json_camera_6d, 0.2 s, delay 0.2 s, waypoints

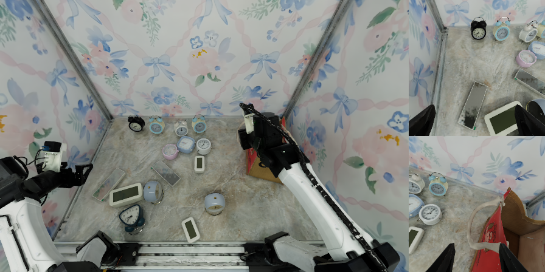R 170 -21 651, -6 -32 95, 96 -29 -4, 51. L -459 108 597, 6 -25 97, 100 6 -5, 92. Camera 796, 0 -63 -78
{"right": {"position": [0.170, -0.021, 0.651], "rotation": [-0.283, -0.905, -0.319, 0.957, -0.286, -0.036], "gripper": 0.051}, "left": {"position": [-0.459, 0.108, 0.597], "rotation": [0.045, -0.967, -0.249, 0.997, 0.058, -0.045], "gripper": 0.092}}

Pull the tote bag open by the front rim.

{"right": {"position": [0.202, -0.022, 0.651], "rotation": [-0.562, -0.816, -0.137, 0.827, -0.552, -0.103], "gripper": 0.052}, "left": {"position": [-0.459, 0.109, 0.597], "rotation": [0.041, -0.966, -0.254, 0.998, 0.053, -0.041], "gripper": 0.092}}
